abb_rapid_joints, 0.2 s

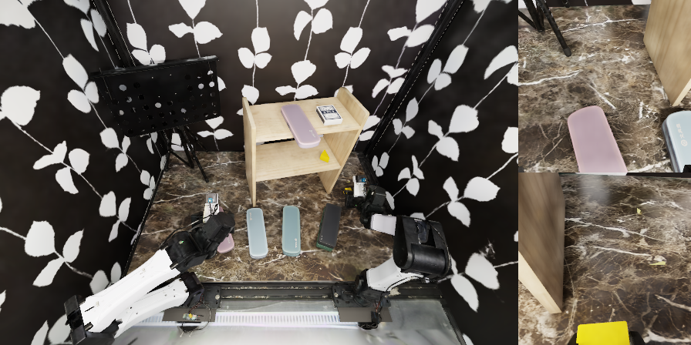R joints -12 89 32 28 -15 -8, 405 -349 89, 87 6 -49, 6 -100 -1, 27. L joints -49 43 44 -48 -43 -33, 218 219 220, 84 5 -54, 4 -100 -4, 90. Camera -138 79 887, 64 -2 -77, -1 -100 1
T_ROB_R: MoveAbsJ [-12.0,89.4,32.1,27.5,-14.6,-7.6], vmax, fine, tool0;
T_ROB_R: g_MoveTo 27.5;
T_ROB_L: MoveAbsJ [-49.3,43.0,44.0,-47.6,-43.4,-33.3], vmax, fine, tool0;
T_ROB_L: g_MoveTo 89.8;

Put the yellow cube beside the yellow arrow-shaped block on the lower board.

T_ROB_R: MoveAbsJ [-1.8,76.7,33.8,12.6,-4.4,-2.0], vmax, fine, tool0;
T_ROB_R: g_MoveTo 0.0;
T_ROB_L: MoveAbsJ [-24.1,35.8,52.2,-49.1,-14.8,-7.5], vmax, fine, tool0;
T_ROB_L: g_MoveTo 90.3;
